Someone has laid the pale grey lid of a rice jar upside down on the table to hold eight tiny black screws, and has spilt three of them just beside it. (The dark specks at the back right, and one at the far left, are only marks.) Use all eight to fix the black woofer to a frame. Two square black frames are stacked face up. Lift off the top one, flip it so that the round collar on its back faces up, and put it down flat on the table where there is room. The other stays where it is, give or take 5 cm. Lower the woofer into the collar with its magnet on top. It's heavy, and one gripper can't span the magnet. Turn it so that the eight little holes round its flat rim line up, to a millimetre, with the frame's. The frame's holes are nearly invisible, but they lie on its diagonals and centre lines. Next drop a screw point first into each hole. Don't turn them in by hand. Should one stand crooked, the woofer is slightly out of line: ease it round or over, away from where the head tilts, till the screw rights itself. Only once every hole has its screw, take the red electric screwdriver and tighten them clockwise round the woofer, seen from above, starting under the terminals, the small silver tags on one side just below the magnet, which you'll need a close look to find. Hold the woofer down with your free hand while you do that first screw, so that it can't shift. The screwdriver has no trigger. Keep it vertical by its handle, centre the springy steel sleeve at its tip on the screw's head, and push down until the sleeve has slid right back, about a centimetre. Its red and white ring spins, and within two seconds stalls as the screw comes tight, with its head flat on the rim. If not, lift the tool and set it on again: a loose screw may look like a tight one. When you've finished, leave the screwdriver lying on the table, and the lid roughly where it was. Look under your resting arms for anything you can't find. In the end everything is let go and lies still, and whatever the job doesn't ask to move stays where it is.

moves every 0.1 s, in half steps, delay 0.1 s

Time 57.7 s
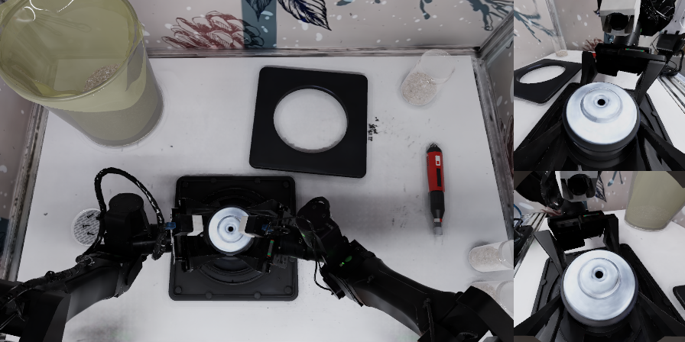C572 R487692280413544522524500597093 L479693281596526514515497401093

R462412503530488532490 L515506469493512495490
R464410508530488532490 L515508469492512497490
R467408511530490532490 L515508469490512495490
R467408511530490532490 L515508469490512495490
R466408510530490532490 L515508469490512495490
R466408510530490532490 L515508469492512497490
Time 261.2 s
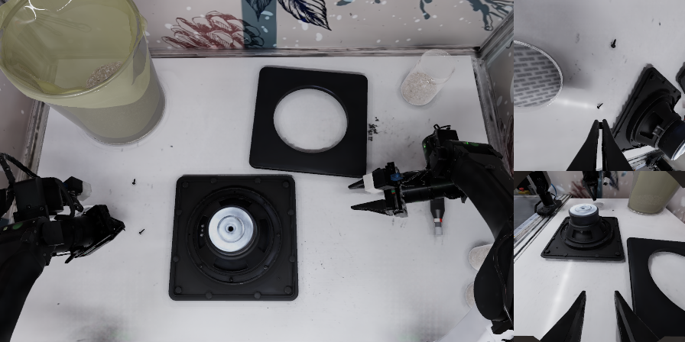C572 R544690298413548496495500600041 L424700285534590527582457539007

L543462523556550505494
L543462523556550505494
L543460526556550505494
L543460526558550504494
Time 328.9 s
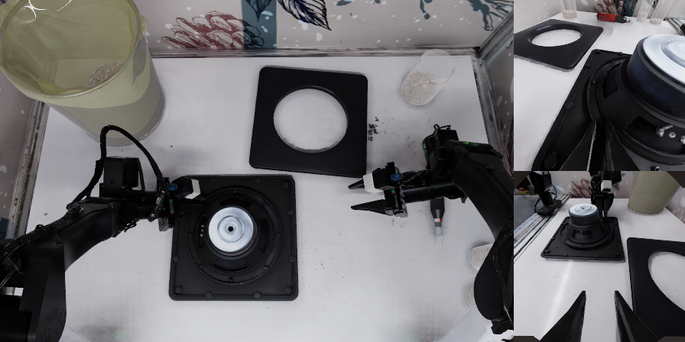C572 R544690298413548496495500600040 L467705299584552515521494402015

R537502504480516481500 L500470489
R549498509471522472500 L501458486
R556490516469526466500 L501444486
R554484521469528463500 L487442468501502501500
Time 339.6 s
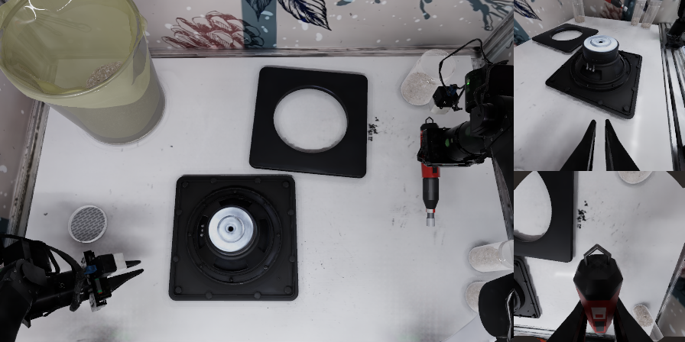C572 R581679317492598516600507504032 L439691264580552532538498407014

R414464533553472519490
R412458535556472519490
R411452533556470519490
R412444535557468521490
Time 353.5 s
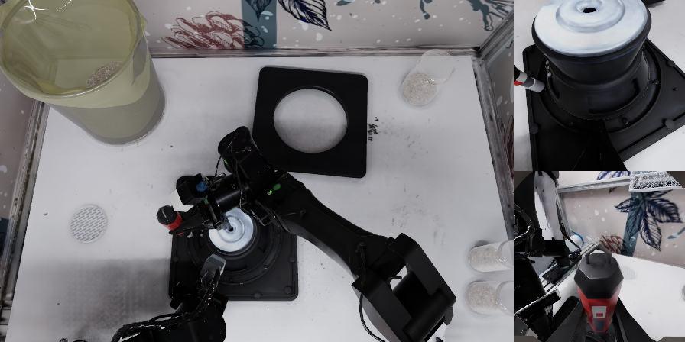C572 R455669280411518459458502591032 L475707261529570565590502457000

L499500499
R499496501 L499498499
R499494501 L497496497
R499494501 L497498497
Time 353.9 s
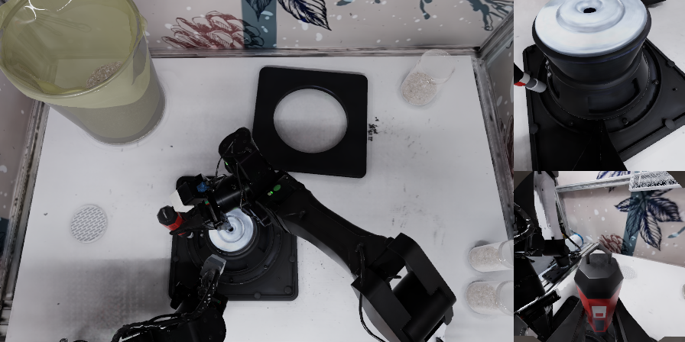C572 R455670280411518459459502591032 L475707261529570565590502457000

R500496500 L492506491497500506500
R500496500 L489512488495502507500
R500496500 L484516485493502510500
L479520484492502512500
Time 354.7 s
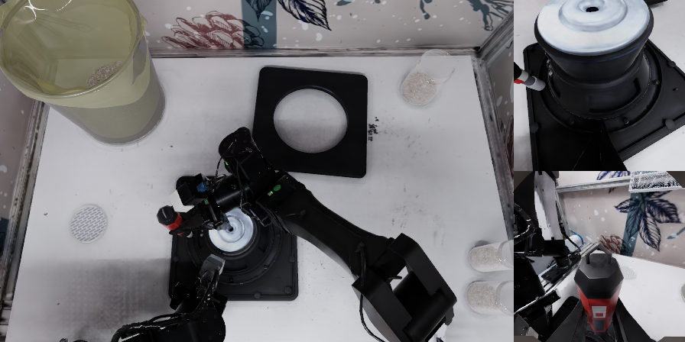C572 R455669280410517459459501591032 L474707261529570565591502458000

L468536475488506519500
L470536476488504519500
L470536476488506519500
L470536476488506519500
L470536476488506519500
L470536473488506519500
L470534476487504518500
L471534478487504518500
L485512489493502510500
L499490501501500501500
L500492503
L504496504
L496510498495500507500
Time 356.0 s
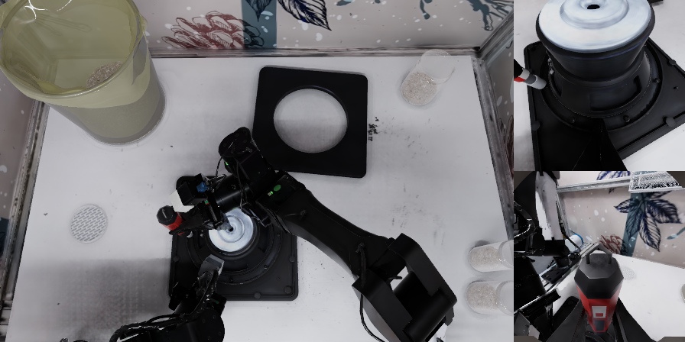C572 R455669280410517459459501591032 L474707261529570565591502458000

L489522491493502510500
L486526488491504511500
L481528485488504514500
L475534482488504517500
L474536481487504518500
L471540478485504519500
L467544476484504521500
L463548472484506523500
L459552470482506525500
L459552470482506525500
L459552470482506525500
L459552470482506525500
L459552470481506526500
L459552470481506526500
L459552470482506525500
L459552470482506525500
L459552470481506526500
L459552470481506526500
R499504501 L459552470481506526500
R497506503 L459552470481506526500
R497512503 L459552470481506526500
R497516503 L459552470481506526500
R500534503496502496490 L459552470482506525500
R500548503492502491490 L459552470481506526500
R500552503491502490490 L459552470481506526500
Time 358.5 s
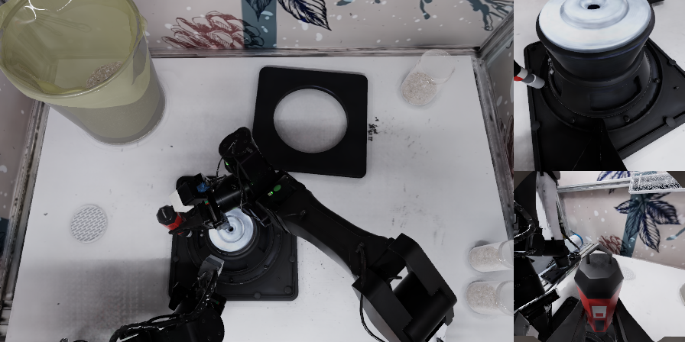C572 R455669280410517459459501591032 L474707261529570565591502458000

R501556504491504490490 L459552470481506526500
R500562503489504488490 L459552470481506526500
R500568503488504487490 L459552470481506526500
R498566504491502487490 L459552470481506526500
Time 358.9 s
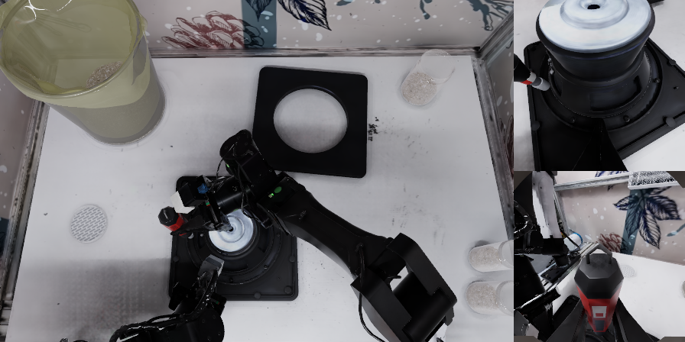C572 R456671280410518460460503592032 L474707261529570565591502458000

R500570503491502487490 L459552470481506526500
R501574504489502485490 L459552470481506526500
R501580504488504484490 L459552470481506526500
R501582504488504484490 L459552470481506526500
R500580503488504484490 L459552470481506526500
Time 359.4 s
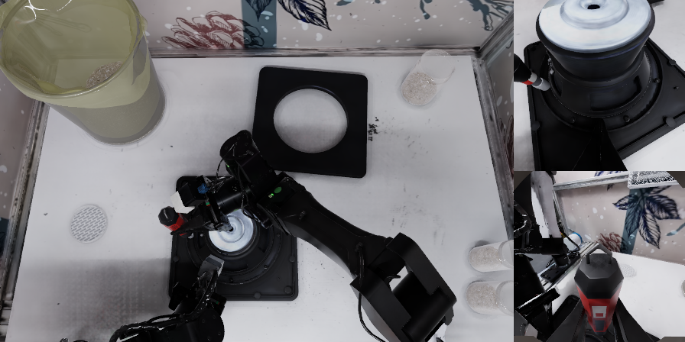C572 R456672280410518461460503592032 L474707261529570565591502458000

R501576501486502485490 L459552470481506526500
R503572500488502487490 L459552470481506526500
R503568500488502487490 L459552470481506526500
R503568500488502487490 L459552470481506526500
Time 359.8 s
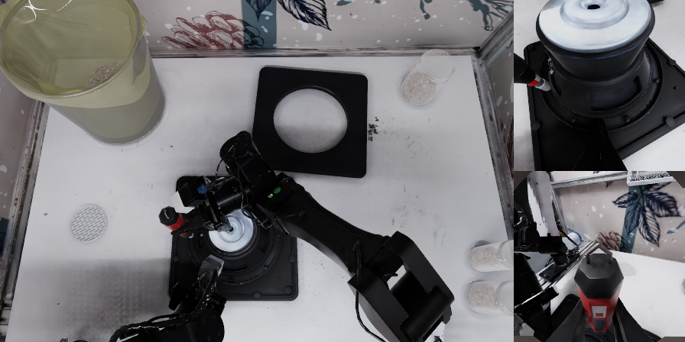C572 R455673281410519461461503592032 L474707261529570565591502458000

R503562500488502487490 L459552470481506526500
R504550499489502488490 L459552470481506526500
R506550500489504485490 L459552470481506526500
R506550500489504485490 L459552470481506526500
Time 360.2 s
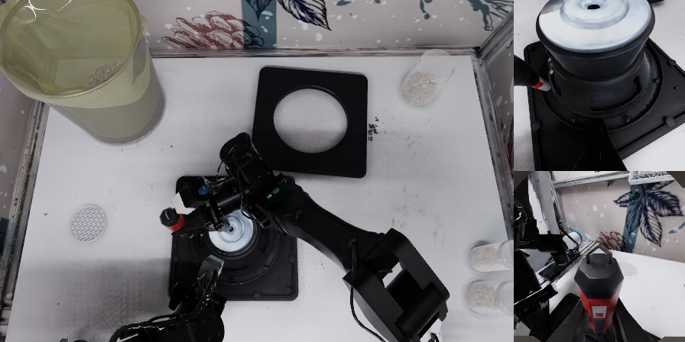C572 R455675280410518460460503591032 L474707261529570565591502458000

R506550500488504484490 L459552470481506526500
R506548500489506485490 L459552470481506526500
R500500500500500500490 L459552470481506526500
L459552470481506526500
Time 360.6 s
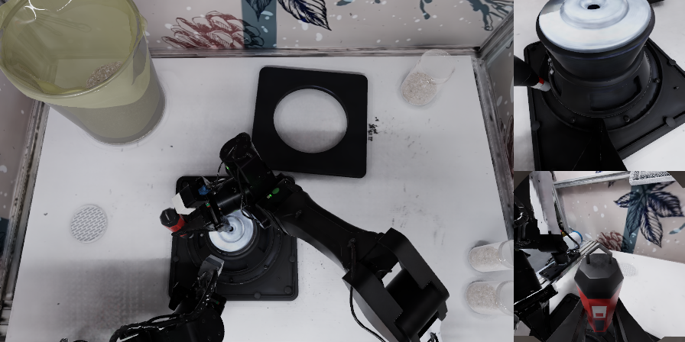C572 R455675280410518459459502591032 L474707261529570565591502458000

L460552469482506525500
L459552470481506526500
R499478499504498504490 L459552470481506526500
R500454497511494512490 L459552470481506526500
R499428496516492520490 L459552470481506526500
R497404494522488526490 L459552470481506526500
R497404494520490525490 L459552470481506526500
R497406494520490525490 L459552470481506526500
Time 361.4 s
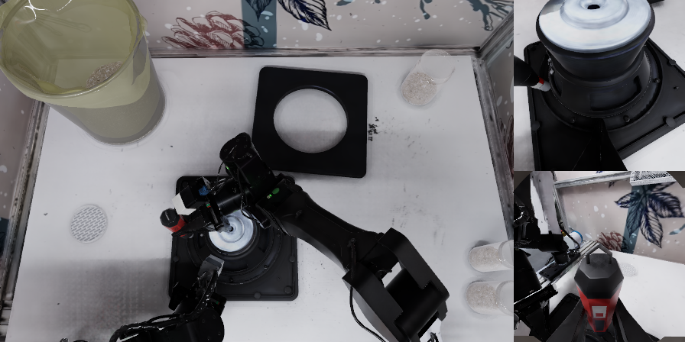C572 R455675280410517459459502591032 L474707261529570565591502458000

R497406494520490525490 L475526479489504515500
R497406494520490525490 L491502490497502506500
R497406494520490525490 L496490496499500501500
R499414496513494518490 L493470495500500500500
R499422499507496510490 L496448493502502496500
R499436501501500501490 L495436491503502494500
R500446503497504494490 L500428492505500493500
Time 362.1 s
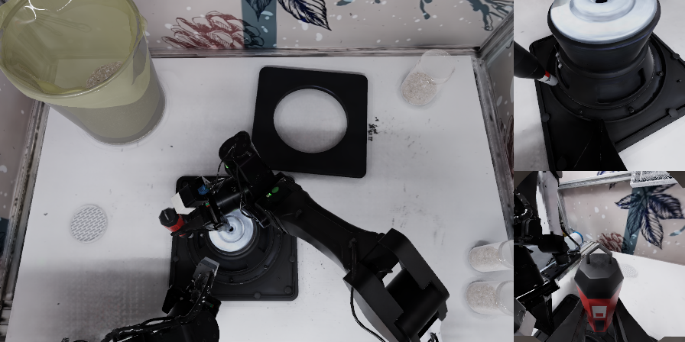C572 R455674280411518458458503591032 L470704258527572563590504457000

R512450527500516497490 L511440498505500490500
R522460550503528500490 L515452505506498492500
R530474568503536500490 L517464509507496490500
R532484573504538502490 L522460512508496488500
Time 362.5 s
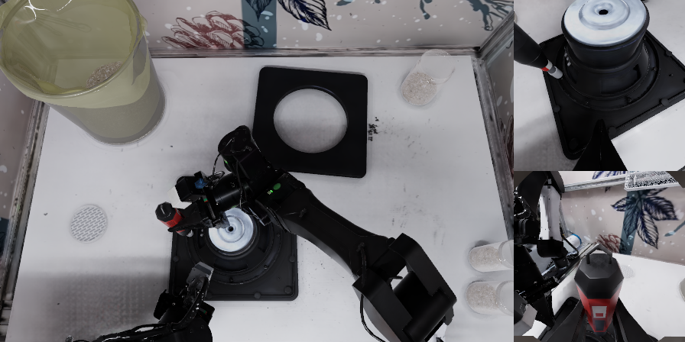C572 R456669282409519463463504593032 L468702256527574562589505455000

R528482569504536502490 L528456515509496483500
R522478556507530505490 L529454520509496483500
R517474547507526505490 L528458518511498485500
R517478545507524505490 L521468514508498488500
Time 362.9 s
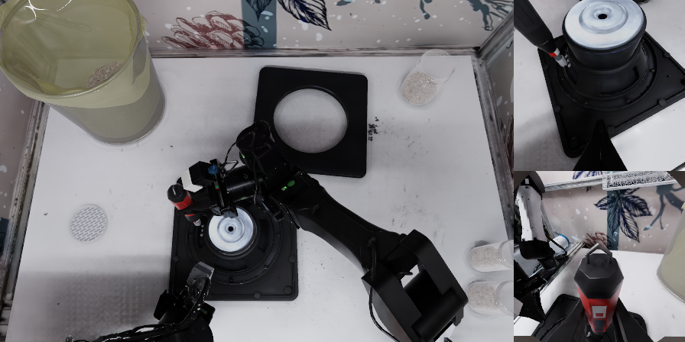C572 R459670291405520477477506597032 L470699257528573563590503456000

R518478540507522505490 L512482508506498492500
R517480536507520505490 L507492505
R514480530507516505490 L504496502
R513486526507514505490
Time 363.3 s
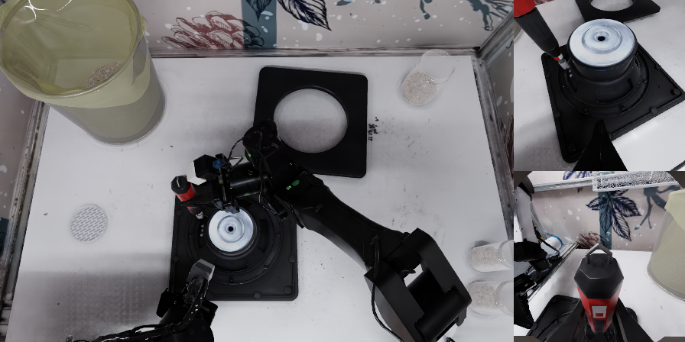C572 R460670294404520482483506598032 L471697258530570565590502457000

R513490523507512505490
R512496522508512503490
R512496522508512503490
R511496520507512502490
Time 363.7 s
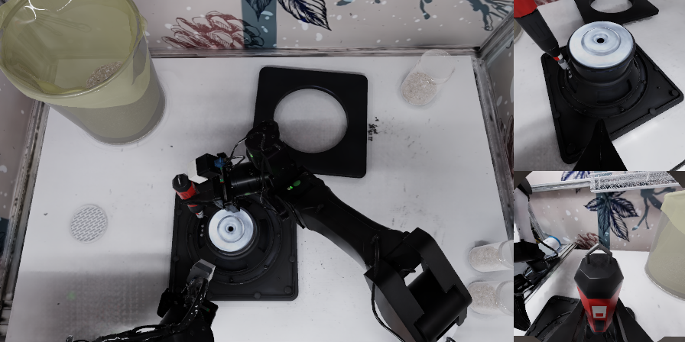C572 R461670295403519483484505599032 L471697258530570565590501457000

R511494520507510502490
R511492520506510503490
R511492520506510503490
R511494520507510502490
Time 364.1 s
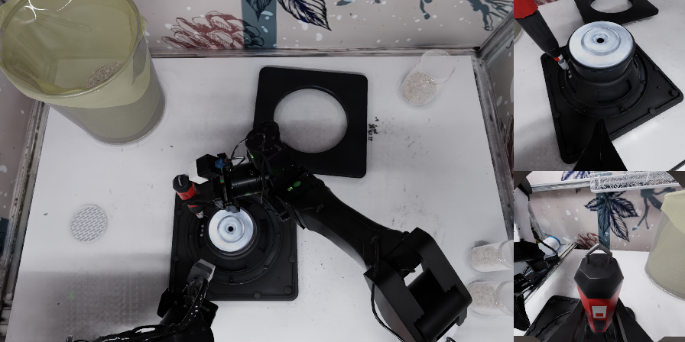C572 R461670295403519483484505599032 L471697258530570565590501457000

R511494517507510502490
R508490517507508502490
R506490516507508502490
R502490514507506502490
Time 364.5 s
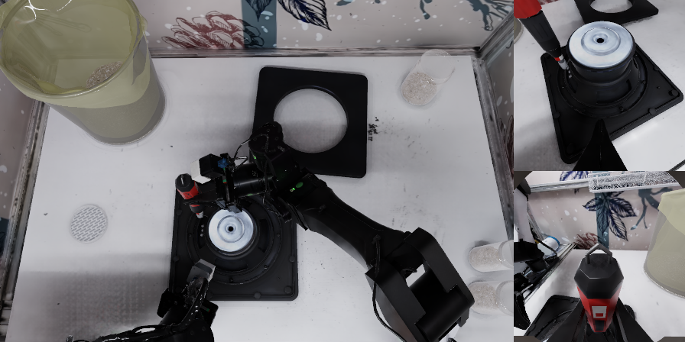C572 R462671295403519485486505599032 L471697258530570565590501457000

R502492514507506502490
R502494514507506502490
R502496514506504500490
R501496513506504500490
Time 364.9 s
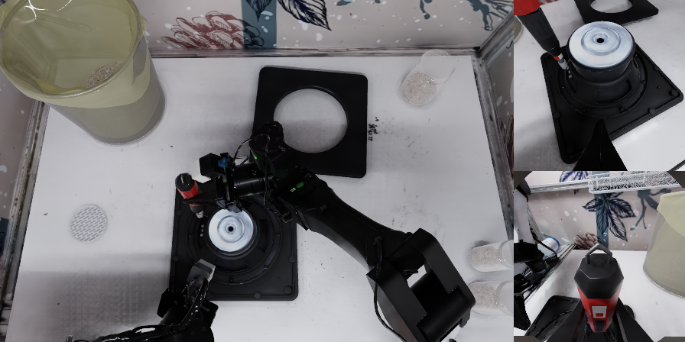C572 R462670295403518485486505599032 L471697258530570565590501457000

R501496513506504500490
R501496513506504500490
R500488508506504500490
R497480506506504500490
R500472508506504500490
R502464511504504502490
R502464511506502503490
R501464510506502503490
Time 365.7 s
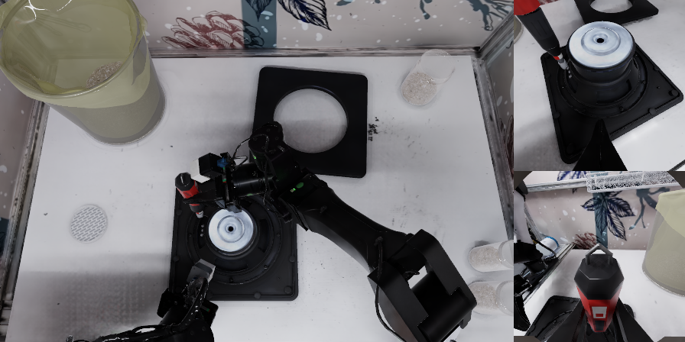C572 R462670296403520487488506599032 L471697258530570565590501457000

R501466510507500505490
R500464508507500505490
R501464507507500505490
R501464507507500505490
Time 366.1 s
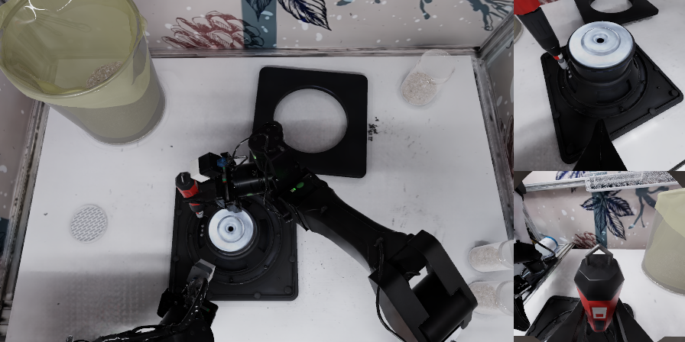C572 R462670296403520487488506599032 L471697258530570565590501457000

R501464507507500505490
R501464507507500505490
R494444503514498512490
R490422498521496516490
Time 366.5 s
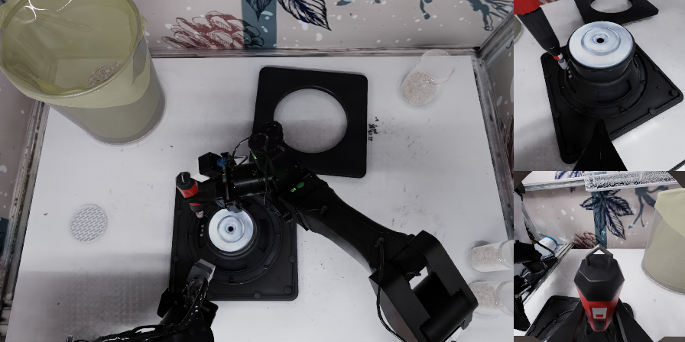C572 R462670296403521487488506599032 L471697258530570565590501457000

R489422500521496516490
R490424498521496516490
R491434490512492516490
R485464463497482508490
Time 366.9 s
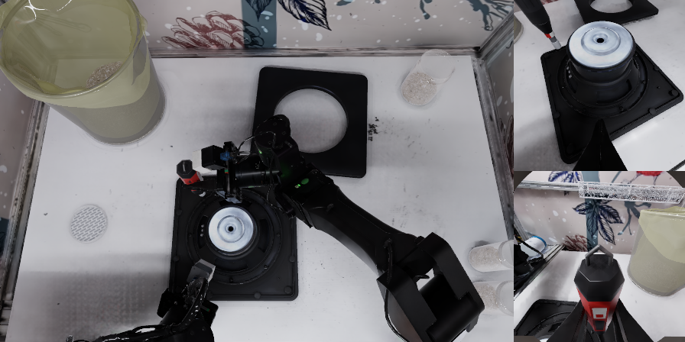C572 R464662304401516500498491600032 L471697258530570565590501457000

R479488451482478498490
R475496447472478490490
R479498448472478490490
R484504450475478493490
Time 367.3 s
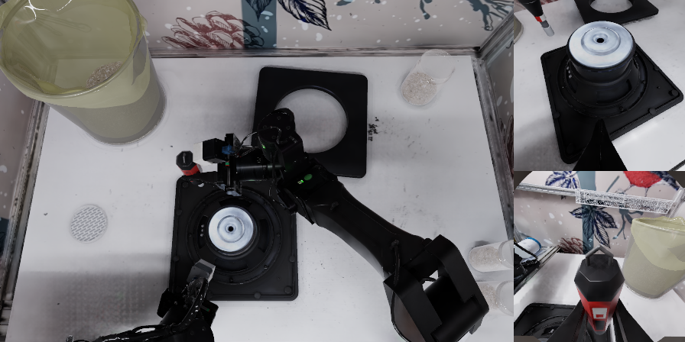C572 R463660304401517500498491600032 L471697258530570565590501457000

R488510451476480495490
R488508451478480496490
R488504451480480496490
R488504451482480498490
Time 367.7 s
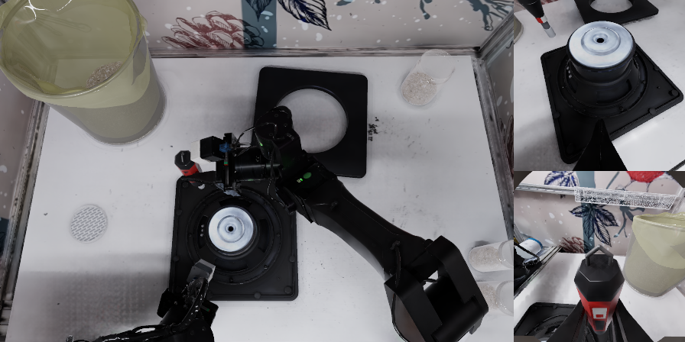C572 R463661304402519499498494600032 L471697258530570565590501457000

R488500454483480499490
R490496463487482501490
R497494476491486502490
R501496486497492503490
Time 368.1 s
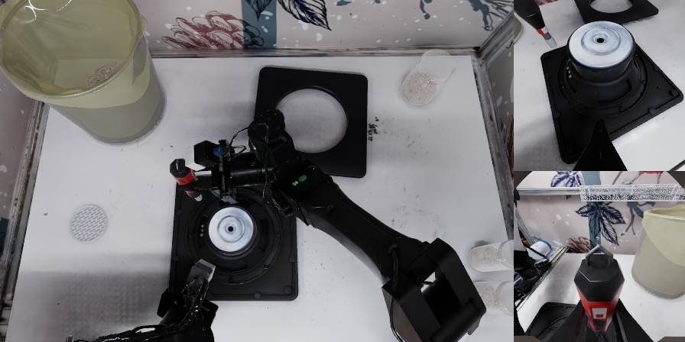C572 R461661299402519491491501600032 L471697258530570565590501457000

R502500493
hold
R503504500
R501504501
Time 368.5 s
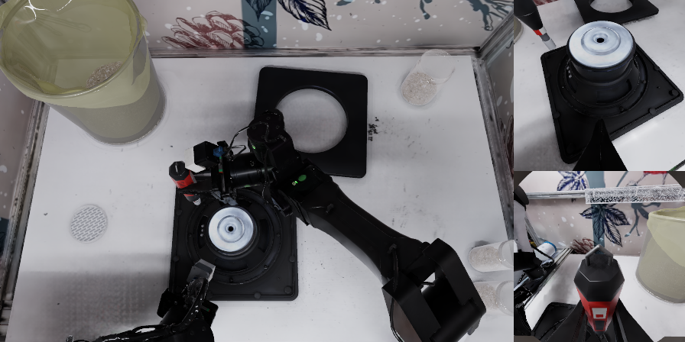C572 R461660298402518489489502599032 L471697258530570565590501457000

R501504501
R503504503
R501504501
R501504501
R501504501
R501506501
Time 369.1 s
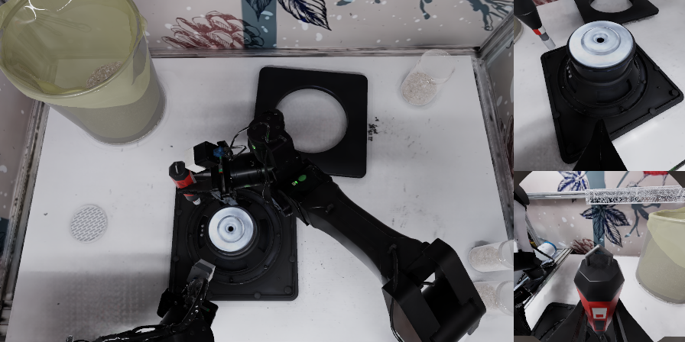C572 R461660298402518489489502599032 L471697258530570565590501457000

R501504501
hold
hold
hold
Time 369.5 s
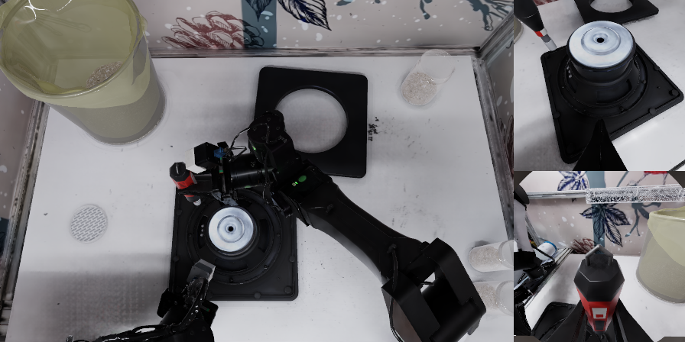C572 R461661298402518489489502599032 L471697258530570565590501457000

hold
R507512507
R514520512
R512520510
R510524507
R505526506
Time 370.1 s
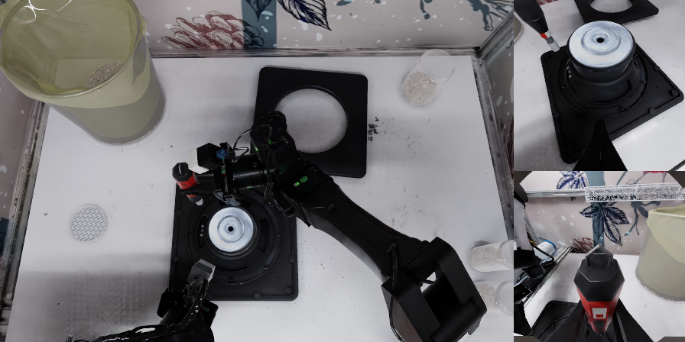C572 R462662299402518490490502599032 L471697258530570565590501457000

R501530501
R500532500
R500538500
R500542500
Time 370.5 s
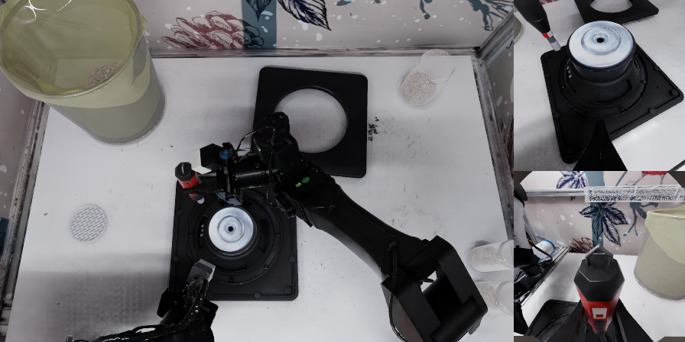C572 R463663298402517490490500600032 L471697258530570565590501457000

R500546503494496497490
R500542503494496497490
R499540501494496497490
R499538501494496497490
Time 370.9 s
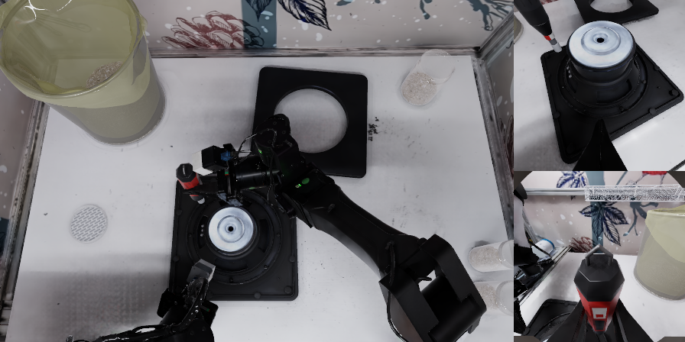C572 R463664299402517491490499600032 L471697258530570565590501457000

R500536500494496497490
R499538499494496497490
R499538499493496495490
R500534500493498495490
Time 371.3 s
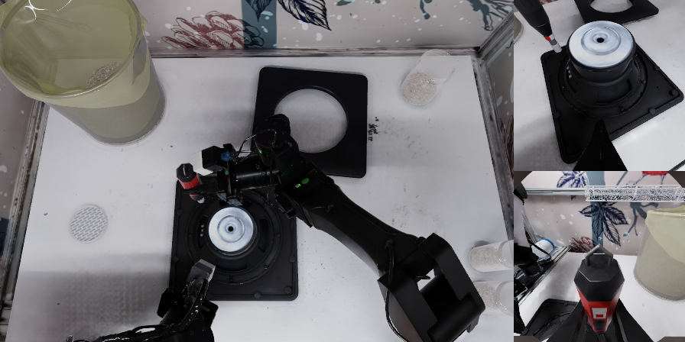C572 R463666299402517490490500599032 L471697258530570565590501457000

R500522500
R501508499
hold
hold
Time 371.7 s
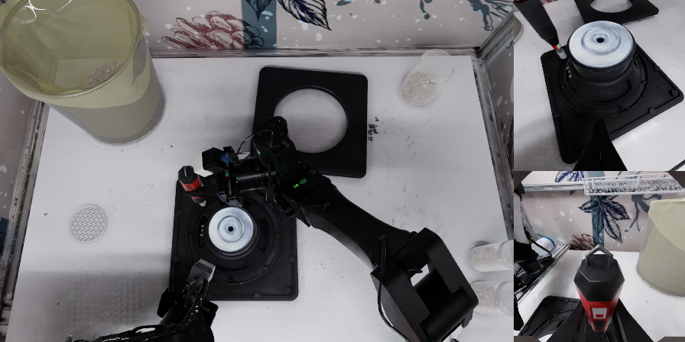C572 R463669299402518489489502599032 L471697258530570565590501457000

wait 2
R501504501
R501508501
R501514501
R500518500
R503534500496500496490
R503544500493502495490
R503542500493502495490
